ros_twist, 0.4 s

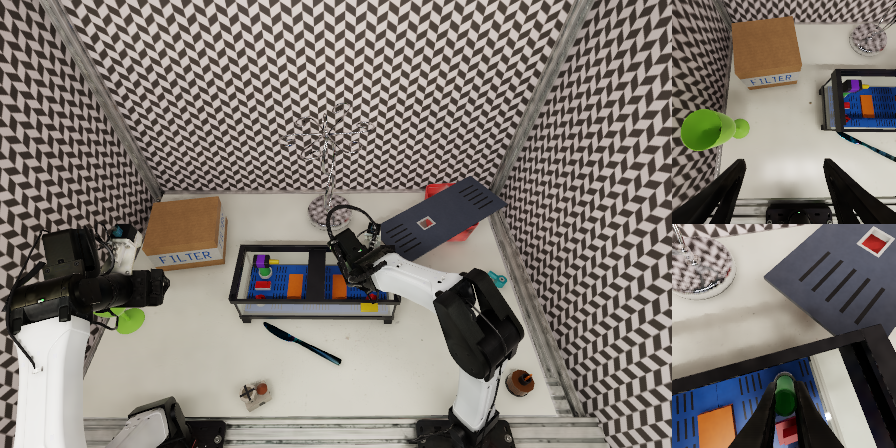R 382 -126 91, 59 -20 -78, -26 -96 5, 19. L 236 348 266, 58 0 -82, 0 -100 0, 77. Camera -119 -37 889, 63 0 -78, 0 -100 -1

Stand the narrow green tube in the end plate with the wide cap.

right_twist: {linear: {x: 0.003, y: -0.007, z: -0.021}, angular: {x: 0.02, y: 0.01, z: -0.01}}
right_gripper: {position: 0.013}
left_twist: {linear: {x: 0.000, y: 0.000, z: 0.000}, angular: {x: 0.00, y: 0.00, z: 0.00}}
left_gripper: {position: 0.076}
